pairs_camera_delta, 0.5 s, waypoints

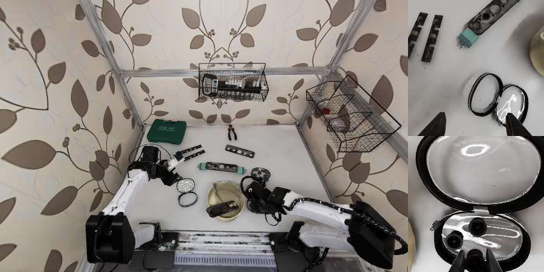R 261 342 823, 2 43 90, 99 10 -6, 20. L -135 184 831, 52 25 82, 59 58 -56, 62. Camera 887, -4 -66 -75

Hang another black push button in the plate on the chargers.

R: position x=-44 y=-114 z=-69 rotation rx=+4.4 ry=-10.1 rz=-6.3 grip=-3 | L: position x=+0 y=+0 z=+0 rotation rx=+0.1 ry=+0.1 rz=+0.0 grip=+1
